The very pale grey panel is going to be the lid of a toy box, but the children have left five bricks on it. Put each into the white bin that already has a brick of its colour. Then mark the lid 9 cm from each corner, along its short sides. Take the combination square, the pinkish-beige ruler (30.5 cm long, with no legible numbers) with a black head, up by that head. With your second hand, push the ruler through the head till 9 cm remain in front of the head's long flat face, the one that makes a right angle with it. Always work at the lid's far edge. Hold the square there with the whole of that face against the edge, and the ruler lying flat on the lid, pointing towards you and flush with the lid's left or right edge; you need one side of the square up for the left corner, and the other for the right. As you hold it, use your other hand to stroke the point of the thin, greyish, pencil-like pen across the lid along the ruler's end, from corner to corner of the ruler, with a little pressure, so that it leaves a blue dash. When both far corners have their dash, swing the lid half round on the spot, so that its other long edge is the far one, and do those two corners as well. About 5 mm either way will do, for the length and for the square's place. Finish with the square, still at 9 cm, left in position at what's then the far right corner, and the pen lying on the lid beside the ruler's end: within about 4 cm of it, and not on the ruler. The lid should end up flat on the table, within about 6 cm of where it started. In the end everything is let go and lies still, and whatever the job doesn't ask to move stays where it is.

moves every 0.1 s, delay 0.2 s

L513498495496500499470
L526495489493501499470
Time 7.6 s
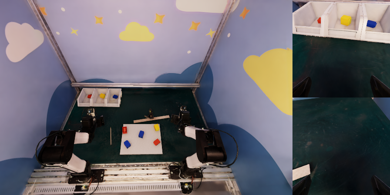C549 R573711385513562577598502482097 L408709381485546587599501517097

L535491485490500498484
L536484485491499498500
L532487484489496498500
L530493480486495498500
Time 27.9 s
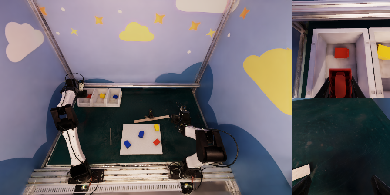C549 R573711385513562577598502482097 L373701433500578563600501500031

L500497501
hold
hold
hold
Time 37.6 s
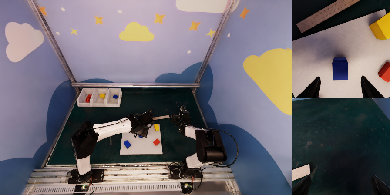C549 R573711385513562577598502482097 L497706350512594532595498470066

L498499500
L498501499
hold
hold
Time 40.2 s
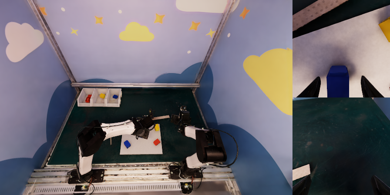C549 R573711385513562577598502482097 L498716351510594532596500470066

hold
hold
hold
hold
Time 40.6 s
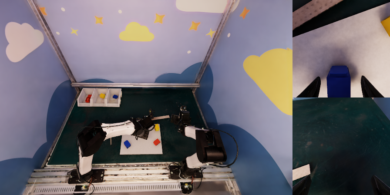C549 R573711385513562577598502482097 L498717351510594532595501469066

L499501500499500500495
L499500500499500500495
L499500500500500500490
L499500500500500500490
L499500499500500500490
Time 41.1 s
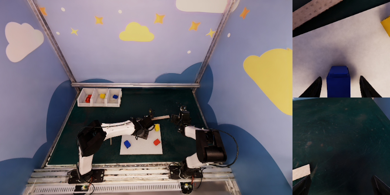C549 R573711385513562577598502482097 L498717351510594532595501469060

L500499500500500500490
L501499500500500499490
L501499500500500499490
L501499500500500500490
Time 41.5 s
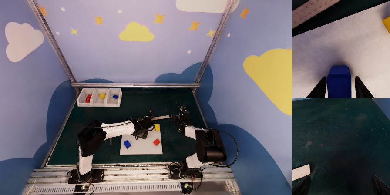C549 R573711385513562577598502482097 L498718351509594532595501469045

L500499501500500500490
L500499501500500500490
L500499501500500500490
L501499500500500500490
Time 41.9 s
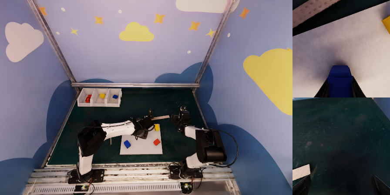C549 R573711385513562577598502482097 L498718351510594532595501469031

L501499500500500500495
L501499500500500500495
L499486502500500500495
L497473505501500500505
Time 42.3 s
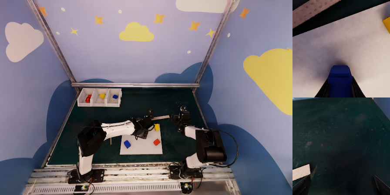C549 R573711385513562577598502482097 L498718351510594532595501469031

L489468515501499499500
L482467523502498498500
L475470529503497498500
L474472531504497498500
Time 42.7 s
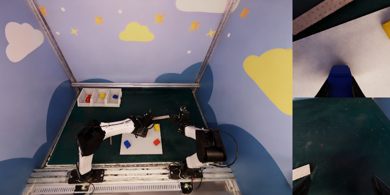C549 R573711385513562577598502482097 L495714355508595531596502471031

L477473531505498498500
L478474531505499497500
L478473532505499497500
L479472533505499497500
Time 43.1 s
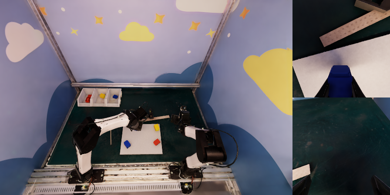C549 R573711385513562577598502482097 L485711365505594533597503476031

L479471534506499497500
L480473533506499497500
L478476532505499497500
L478477532505499498500
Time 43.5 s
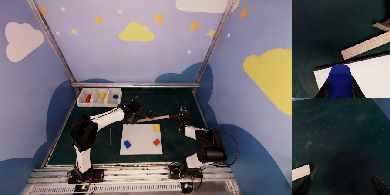C549 R573711385513562577598502482097 L476707375505593536598502480031

L478478533505499498500
L479481533505499498500
L479485532504499499500
L478489532503499499500
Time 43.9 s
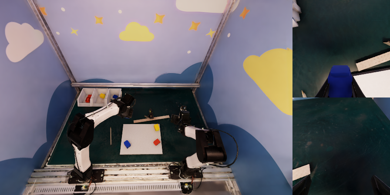C549 R573711385513562577598502482097 L468701386505591540599501484031

L478490533502499500500
L478489533502499500500
L478488534503499499500
L478488532503499499500
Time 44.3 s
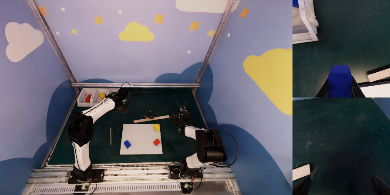C549 R573711385513562577598502482097 L459698396504591542599501488031

L477488532503499499500
L477488533503498499500
L478489533503498500500
L478489532502498500500
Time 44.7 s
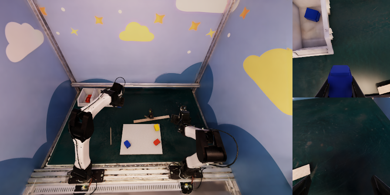C549 R573711385513562577598502482097 L450695407503589545600501492031

L478489532502499500500
L477489531502499499500
L476490531502498499500
L476490531502498499500
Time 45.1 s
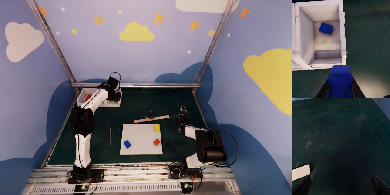C549 R573711385513562577598502482097 L442693418501588547600501496031

L485493520
L489500518
L493506516500500500500
L495507520
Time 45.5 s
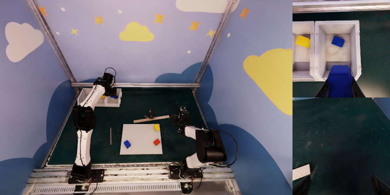C549 R573711385513562577598502482097 L434691426499587548600501499031

L495506514
L497506510
L500504509
L502504509
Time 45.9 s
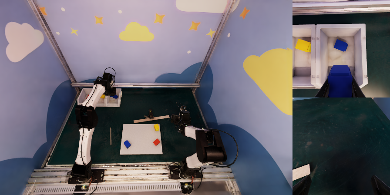C549 R573711385513562577598502482097 L433694430499588548600501500031

L502505510
L502505510503500499500
L502503512504500499500
L502502513504500499500
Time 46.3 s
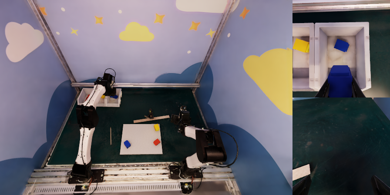C549 R573711385513562577598502482097 L432698431499589546600502500031

L502502513504500499500
L502501512504500499500
L502497510504500499500
L502493510505500499500
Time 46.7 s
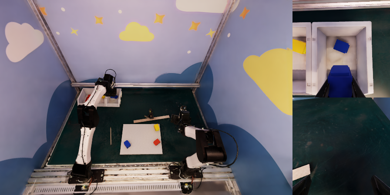C549 R573711385513562577598502482097 L432700432499589546600502500031

L502492510505500499500
L502493509505500499500
L502493509505500499500
L501494508504500499500
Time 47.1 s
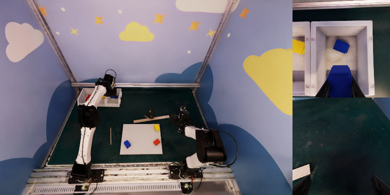C549 R573711385513562577598502482097 L432700433499589546600502500031

L501496506503500499500
L501497503
hold
hold
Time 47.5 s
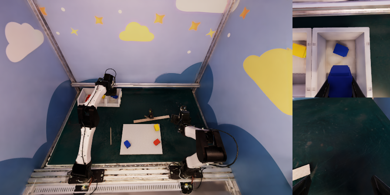C549 R573711385513562577598502482097 L433699435499587549600501499031

L499502499
L499502498
L499502498
L499502498
L500502498
L500502498
L500501498
hold
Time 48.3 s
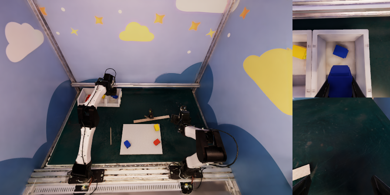C549 R573711385513562577598502482097 L433699435500587550600501499031

hold
hold
L500512501
L501524502
L501521502
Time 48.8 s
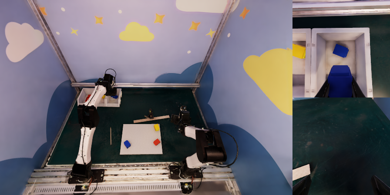C549 R573711385513562577598502482097 L433700435500587549600501499031

L501512505503500500500
L502505510506500499500
L502508508505500499500
L501507506504500499500
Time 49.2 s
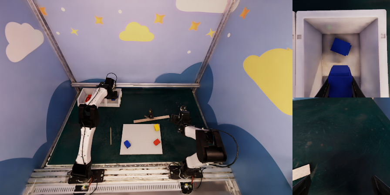C549 R573711385513562577598502482097 L432710433499589546600501499031

L502502506505500499500
L501500506505500500500
L501499506504500500500
L501495506505500500500
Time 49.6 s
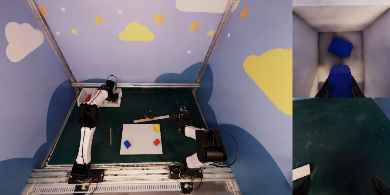C549 R573711385513562577598502482097 L433716433499589546600501499031

L502495506505500499500
L502499504503500499500
L502495504503500499500
L501493505503500500500
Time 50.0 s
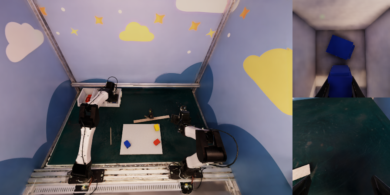C549 R573711385513562577598502482097 L432719434499588547600501499031

L501493505503500500500
L501493505503500500514
L502493505503500500512
L501493505503500500508
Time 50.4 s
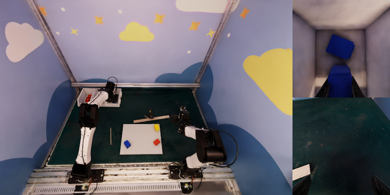C549 R573711385513562577598502482097 L433719434499588547600501499035

L501494503
L502495502
L501496501
L501496500
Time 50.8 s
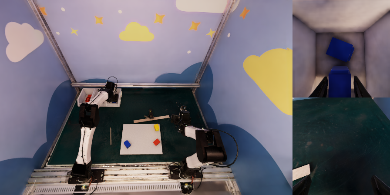C549 R573711385513562577598502482097 L433719435500587549600501499043

L501496500
L501496500
L501497500
L501497500
L501497500
L501497500
L501497500
L500497500
L500497500
L500497500
L500497500
L500497500
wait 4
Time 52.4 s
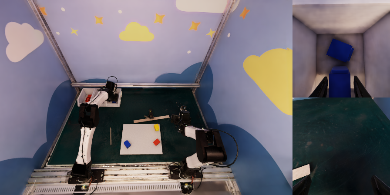C549 R573711385513562577598502482097 L433718435500587549600501499043

hold
L499487497
L499473495
L499460492
L499450492
L499448491
L499451488
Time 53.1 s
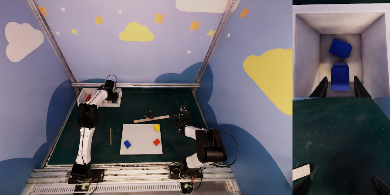C549 R573711385513562577598502482097 L433709434500587550600501499043

L505461482
L511469476496500500500
L520483471495499500524
L529491469496498500524
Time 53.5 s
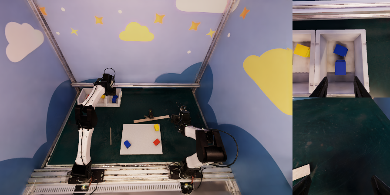C549 R573711385513562577598502482097 L433694432500585552600500500043

L534503468496498500514
L534511469496497500500
L531513474498496499500
L529510478500495499500
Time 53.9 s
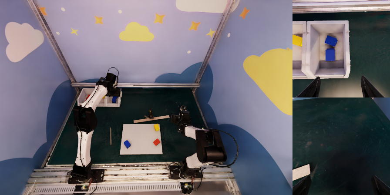C549 R573711385513562577598502482097 L445689421502587549600499498067

L529507480501494499500
L530505481502494499500
L531505480502494499500
L532507479501494500500
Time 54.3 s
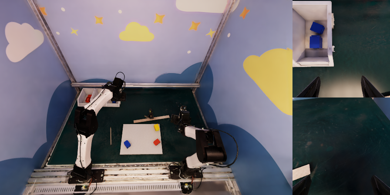C549 R573711385513562577598502482097 L456692412502588548600498500067

L531508479501494500500
L529508479501494500500
L528509477500494500500
L528508478500494500500
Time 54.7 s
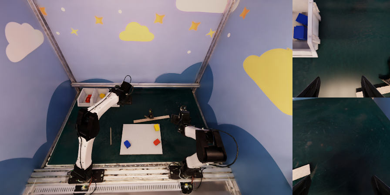C549 R573711385513562577598502482097 L469693404502587549600496502067

L528508478501494500500
L528510477500494501500
L527511476500494501500
L527510477500494501500
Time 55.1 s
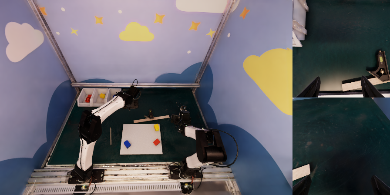C549 R573711385513562577598502482097 L481694396503587549600495503067

L526512476499494501500
L526514475499493502500
L526516475498493503500
L526517476498494504500
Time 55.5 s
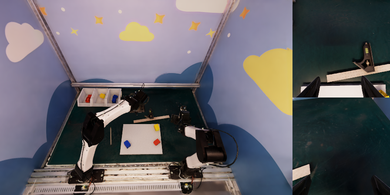C549 R573711385513562577598502482097 L491693389505586551600491505067

L527519478498494504500
L526525478497494505500
L525529477496493506500
L525530476496493507500
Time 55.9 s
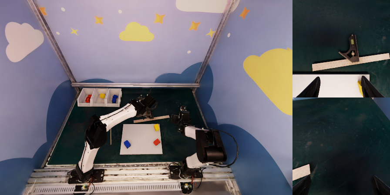C549 R573711385513562577598502482097 L505691380508585553599487507067

L526528476497494507500
L524528477497494507500
L512527484497495508500
L508527487497495508500
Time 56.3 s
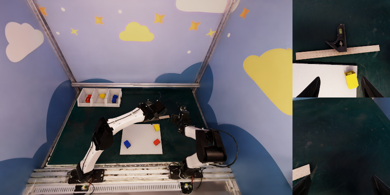C549 R573711385513562577598502482097 L517693371508585552599485509067

L506527488497495508500
L507526490498495508500
L504527491498496509500
L501530492498497510500
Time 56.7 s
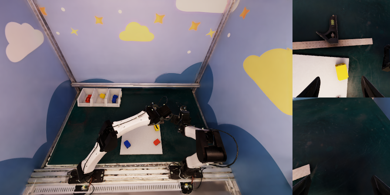C549 R573711385513562577598502482097 L523694367508585552598484512067

L499532493498497510500
L497533496498497509500
L497533497498497509500
L497532498498498509500
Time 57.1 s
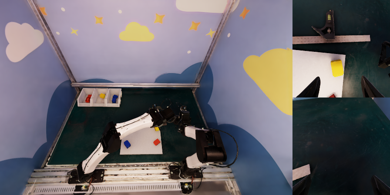C549 R573711385513562577598502482097 L526696364507586551598484513067

L498532498499498509500
L499532496499499509500
L498529497499499509500
L496527499499499508500
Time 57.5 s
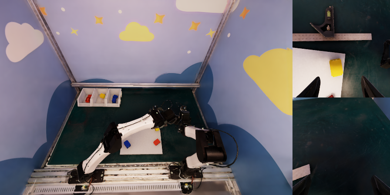C549 R573711385513562577598502482097 L527698363506586551598485514067

L494525502499498508500
L493525502499498508500
L493525502499499508500
L493525502499499508500
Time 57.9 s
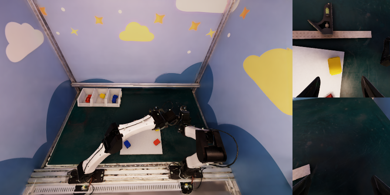C549 R573711385513562577598502482097 L528699362507586551598484514067

L494523501499499508500
L495516500499499506500
L496506500500500504500
L498498500
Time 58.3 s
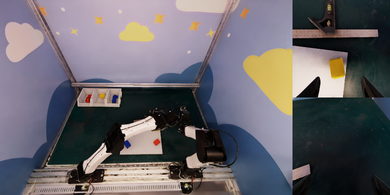C549 R573711385513562577598502482097 L527705363501587550599491515067

L500495500
L500495500
L500495500
L500496500
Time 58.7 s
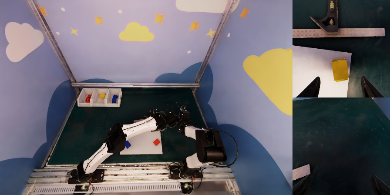C549 R573711385513562577598502482097 L526706363499587550599493515067

L501496500
L500496500
L501496500
L500497500
L500497500
L500506503500499499500
L501513505500498499500
L501516505
L501522504
L499526505
L499526505
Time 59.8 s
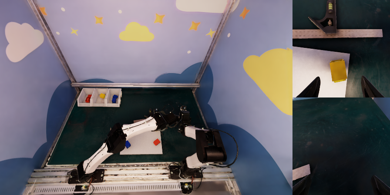C549 R573711385513562577598502482097 L527707363500586551598491515067

L499524506
L498521506
L498522506
L497525506
